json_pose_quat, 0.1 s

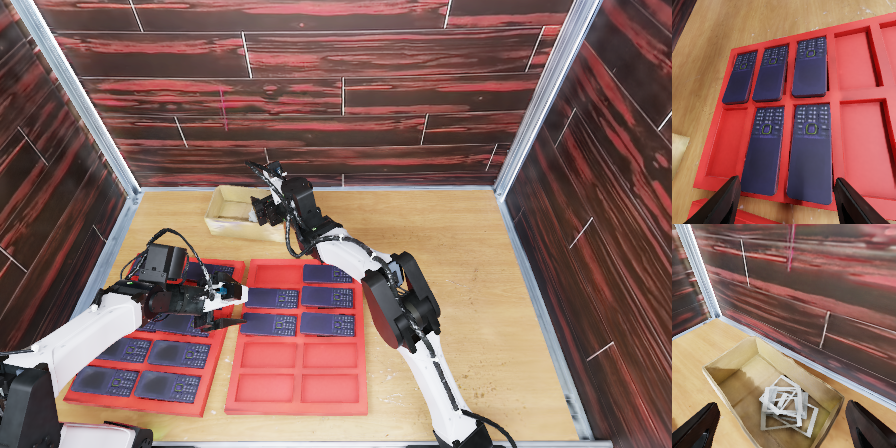R 556 90 190, 79 56 -26, 58 -82 0, 88. L 282 136 126, 23 -74 -64, -96 -6 -28, 65. Camera -109 -79 879, 63 1 -77, 0 -100 -1
{"right": {"position": [0.556, 0.090, 0.190], "rotation": [0.186, -0.755, -0.240, -0.581], "gripper": 0.088}, "left": {"position": [0.282, 0.136, 0.126], "rotation": [0.183, 0.617, -0.661, 0.386], "gripper": 0.065}}

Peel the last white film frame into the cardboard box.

{"right": {"position": [0.553, 0.089, 0.195], "rotation": [0.186, -0.753, -0.242, -0.583], "gripper": 0.089}, "left": {"position": [0.282, 0.136, 0.125], "rotation": [0.182, 0.617, -0.662, 0.386], "gripper": 0.064}}
